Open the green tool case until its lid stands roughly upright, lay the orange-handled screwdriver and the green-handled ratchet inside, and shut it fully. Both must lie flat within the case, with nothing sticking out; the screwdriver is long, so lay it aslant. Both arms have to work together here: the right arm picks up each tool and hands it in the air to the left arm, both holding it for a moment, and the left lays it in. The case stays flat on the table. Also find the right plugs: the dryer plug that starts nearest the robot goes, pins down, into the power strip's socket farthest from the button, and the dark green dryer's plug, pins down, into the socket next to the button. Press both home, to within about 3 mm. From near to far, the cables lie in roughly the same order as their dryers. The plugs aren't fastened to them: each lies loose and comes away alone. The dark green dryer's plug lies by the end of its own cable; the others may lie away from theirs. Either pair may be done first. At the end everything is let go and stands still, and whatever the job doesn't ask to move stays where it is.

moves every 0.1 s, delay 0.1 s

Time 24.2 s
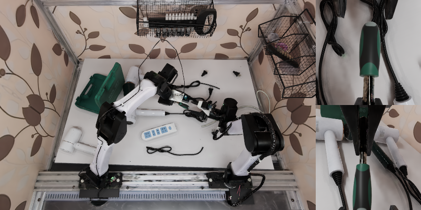C562 R543713363412517544539474588038 L522712369544590506464524410010

R523506476490507500500 L500496500
R520507481489509500500 L488489502501497497491
R515508484488510500500 L475481505501495495491
R516511483486513500500 L465474507500493494491
R514511489488512500500 L471473509501494493491
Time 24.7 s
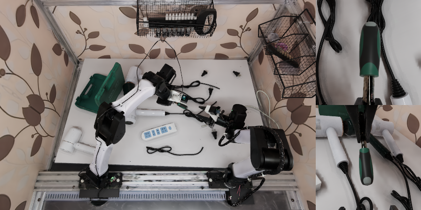C562 R551712355416520550546479586038 L518711369543590507466523409010

R516511492487513501500 L473471508501495492491
R518513491486514501500 L473474502500496492491
R521513487485517501500 L468475501499496491491
R515511490487513501500 L474479500499497493490
R515512490486514501500 L473477502499497493491
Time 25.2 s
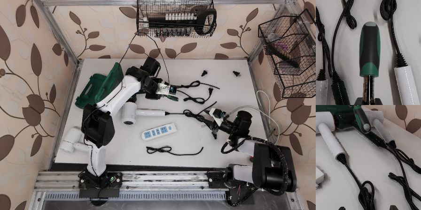C562 R556712350424524560558486580038 L505702374548587513477527406010

R517515490485515501500 L473476500499497492491
R521516486484517501500 L468474499498496491491
R516514489486514501500 L473478498499497493491
R517516488485514501505 L472478498499497493491
R517518486483515502505 L472479497499498492491
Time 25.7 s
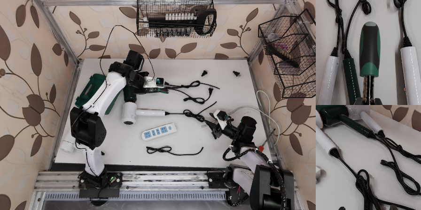C562 R561712346433529568569492572039 L493694377552583518487529405010

R521518483482517502500 L467478498498497491491
R516517486484513502500 L473482498499497493491
R516520485483513502500 L473482498499497493491
R516522483482514503500 L473481498499497492491
R519520481482517502500 L468479500499497491491
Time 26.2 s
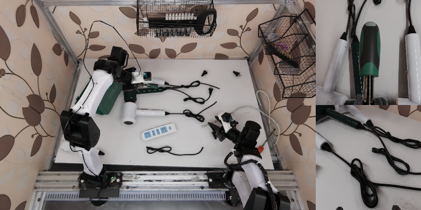C562 R567713342443535574579499561043 L481689380555581521496528404010

R515516485485513502500 L473480500500497492491
R515519484484514502500 L473478501502497492491
R517521483482515503500 L474477501502498491491
R520517481483517502500 L468476502502497491491
R516511485487513502500 L474478502502497492491
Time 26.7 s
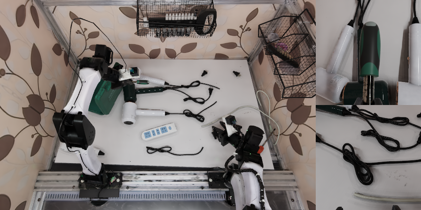C562 R573715337455543578588506548043 L467685382557578525506526404010

R515511485486513502500 L474483502501497492491
R516510484485514502500 L474487501500498492491
R520506483487516501500 L469487503500497491491
R516504486489513501500 L474492504500497492491
R515506485488513501500 L474499505498497492491
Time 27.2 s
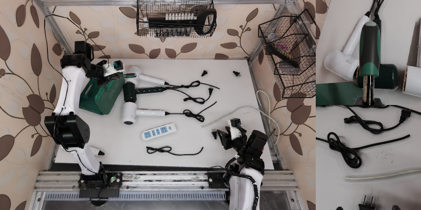C562 R579717333467551579594511532043 L452679385559574533517529406010

R515507483487513502500 L474503506497498492491
R519505481487515501500 L468503508497497491491
R515503485490512501500 L474502506498497492491
R513504484490511500505 L474502504498497492491
R514505483489512500505 L474502505498497491491
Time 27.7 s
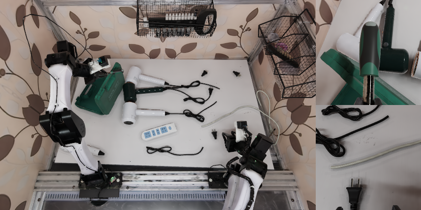C562 R585719328478559577597516516044 L438679389558572537526527407010

R518504481488514499500 L468501508499496491491
R514502484490511499500 L474503506499497492491
R514503483490511499500 L473504505498497492491
R514504482489512499500 L474503506498497491491
R518503480488514499500 L468502508498496490491
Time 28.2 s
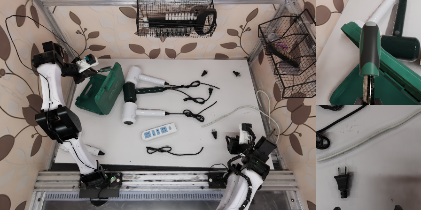C562 R590720323488567573598517500047 L425679392558570542534526410010

R513502484491510499500 L475504504498496491491
R514502482490511499500 L476514499496495490491
R514504480488511500500 L479521496495494488491
R516504479487513500500 L476527497494493487491
R517504478487514501500 L481536493493492488491
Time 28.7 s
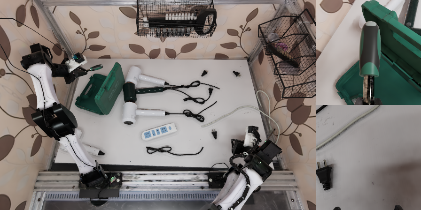C562 R597721318500573568597516482047 L413681393558568545543522412010

R516505477487514501500 L490542491493493489491
R517505477486514501500 L501546487492493490491
R511503482489509500500 L504521492498496494491
R511503482489510500500 L504511494502495496491
R513503480488512500500 L504511494504495497491
